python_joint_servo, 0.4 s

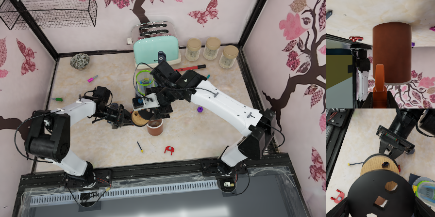R joints 47 89 87 -60 -23 -55, 210 4 245, 3 59 -81, 95 23 20, 81. L joints -14 96 50 -38 66 -96, 219 82 112, -22 -88 -42, 97 -24 0, 14. Camera -133 -28 915, 45 -3 -89, -8 -100 -1
right.servo_j([0.828, 1.552, 1.511, -1.040, -0.407, -0.967])
right.gripper.move(0.081)
left.servo_j([-0.252, 1.680, 0.865, -0.671, 1.153, -1.669])
left.gripper.move(0.014)

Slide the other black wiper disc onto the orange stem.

right.servo_j([0.825, 1.527, 1.501, -1.024, -0.451, -0.978])
right.gripper.move(0.040)
left.gripper.move(0.000)
